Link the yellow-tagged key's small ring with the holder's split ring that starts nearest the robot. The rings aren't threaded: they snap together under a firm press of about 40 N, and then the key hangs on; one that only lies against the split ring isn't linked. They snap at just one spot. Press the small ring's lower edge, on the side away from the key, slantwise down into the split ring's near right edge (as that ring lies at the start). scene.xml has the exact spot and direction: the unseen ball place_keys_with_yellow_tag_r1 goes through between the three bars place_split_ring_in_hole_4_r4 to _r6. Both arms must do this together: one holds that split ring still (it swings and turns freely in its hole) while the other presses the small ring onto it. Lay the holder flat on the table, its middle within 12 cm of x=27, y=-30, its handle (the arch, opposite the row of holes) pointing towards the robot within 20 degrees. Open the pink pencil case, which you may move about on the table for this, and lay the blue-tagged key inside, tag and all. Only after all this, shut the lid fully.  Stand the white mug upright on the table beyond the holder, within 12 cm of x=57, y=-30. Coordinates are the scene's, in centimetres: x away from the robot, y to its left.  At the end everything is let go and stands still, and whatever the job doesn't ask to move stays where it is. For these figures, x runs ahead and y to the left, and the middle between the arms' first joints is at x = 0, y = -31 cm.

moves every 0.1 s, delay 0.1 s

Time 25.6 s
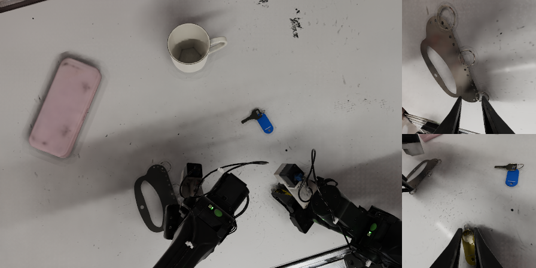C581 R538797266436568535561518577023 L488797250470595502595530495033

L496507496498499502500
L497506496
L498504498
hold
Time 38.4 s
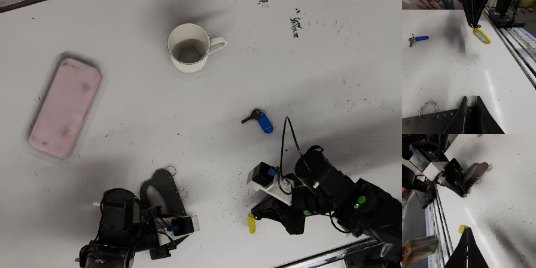C581 R525782254423561483521550584002 L496798248582554518523498403009

L498506496496499503500
L498506496496499503500
L498506496497499502500
L498506496497499502500
L498506496497499502500
L498506496496499503500
L498506496496499503500
L498506496496499502500
L498506496497499502500
L498506496497499502500
L498506496497499502500
L499503498498499502500
L499500499500500501500
L499496499
L499492499
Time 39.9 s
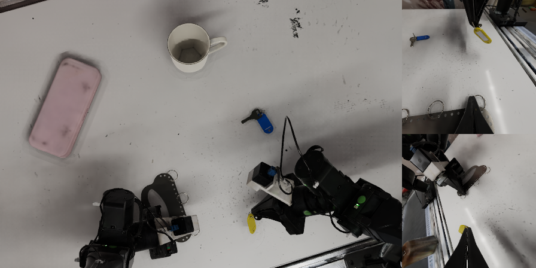C581 R525782254423561483521550584002 L495798248582554518523498403000

R494502497 L501490497499504501540
R490504495 L503489496499509501540
R488507495 L505488497501512501526
R491506497 L505488500502510500500
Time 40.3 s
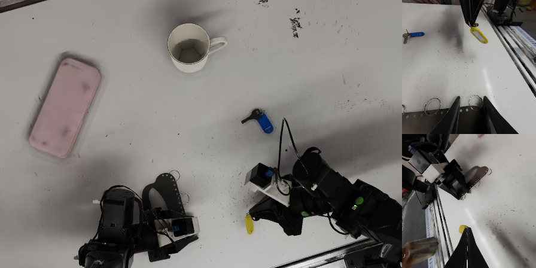C581 R523782254423561482521551584002 L495798246581557513520494402039

R492505499 L506489500503509498500
R492503499 L506489501504508497500
R491504498 L507489503505507497500
R492505497 L508490503504507496500
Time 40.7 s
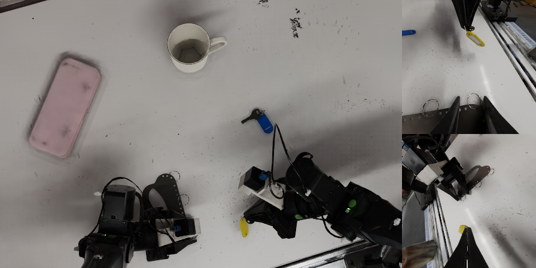C581 R521783252423561482521551584002 L495798245580560507514492401039

R492505498 L508490503504507496500
R493504498 L508490504504507496500
R495502500 L508490504504505496500
R497501501 L508490504504504495500
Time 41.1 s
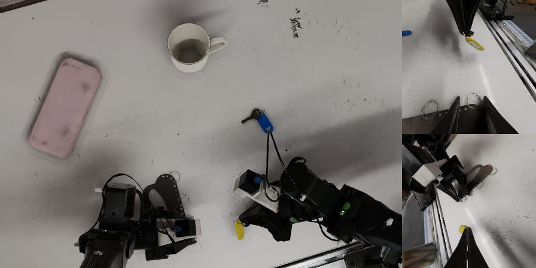C581 R518785251423561482521551583002 L495798244580560504510493401039

R498501501 L508490504504504495500
R498501501 L508489504504504495500
R499501500 L507490504503503495500
L506490505503502495500
